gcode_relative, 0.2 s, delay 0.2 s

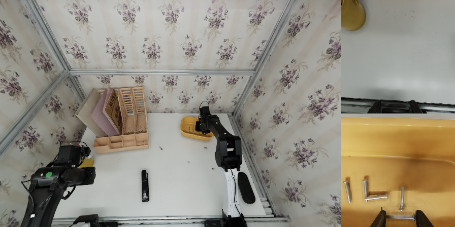R 559 -266 39, 39 -1 -92, -20 -98 -7, 31. L 181 314 211, 33 3 -94, 7 -100 -1, 28. Camera -63 -26 883, 68 -3 -73, -2 -100 2

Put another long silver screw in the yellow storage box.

T1 G91 G1 X0.3 Y-0.2 Z-0.3 A0.1 B0.0 C0.0 S44.2
T2 G91 G1 X0.0 Y0.0 Z0.0 A0.0 B0.0 C0.0 S27.6
